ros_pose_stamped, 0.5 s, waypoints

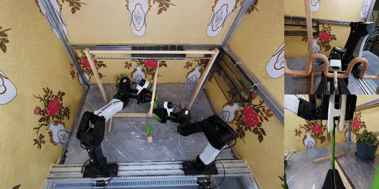R 302 -34 207, 33 94 10, 94 -32 -8, 4. L 321 -21 321, -26 -97 -1, -96 26 10, 19. Camera -129 62 894, 64 -2 -77, -2 -100 1
right_pose: {position: {x: 0.3021, y: -0.0340, z: 0.2066}, orientation: {x: -0.562, y: -0.367, z: -0.587, w: 0.453}}
right_gripper: {position: 0.0036}
left_pose: {position: {x: 0.3214, y: -0.0211, z: 0.3215}, orientation: {x: 0.459, y: -0.542, z: 0.402, w: 0.578}}
left_gripper: {position: 0.0193}

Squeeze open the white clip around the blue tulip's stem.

right_pose: {position: {x: 0.3020, y: -0.0340, z: 0.2069}, orientation: {x: -0.562, y: -0.367, z: -0.587, w: 0.453}}
right_gripper: {position: 0.0000}
left_pose: {position: {x: 0.3215, y: -0.0210, z: 0.3183}, orientation: {x: 0.464, y: -0.539, z: 0.396, w: 0.581}}
left_gripper: {position: 0.0170}
